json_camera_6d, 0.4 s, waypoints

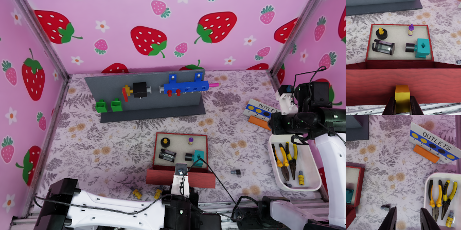R 344 29 713, -3 5 100, 100 -4 4, 32. L 24 226 678, 6 -23 97, 100 5 -5, 16. Camera 874, 1 -55 -84
{"right": {"position": [0.344, 0.029, 0.713], "rotation": [-0.041, -0.998, 0.052, 0.999, -0.039, 0.035], "gripper": 0.032}, "left": {"position": [0.024, 0.226, 0.678], "rotation": [0.042, -0.971, -0.236, 0.997, 0.055, -0.050], "gripper": 0.016}}

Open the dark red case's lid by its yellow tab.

{"right": {"position": [0.344, 0.029, 0.713], "rotation": [-0.041, -0.998, 0.050, 0.999, -0.039, 0.035], "gripper": 0.032}, "left": {"position": [0.025, 0.236, 0.686], "rotation": [0.050, -0.983, -0.176, 0.998, 0.056, -0.030], "gripper": 0.012}}
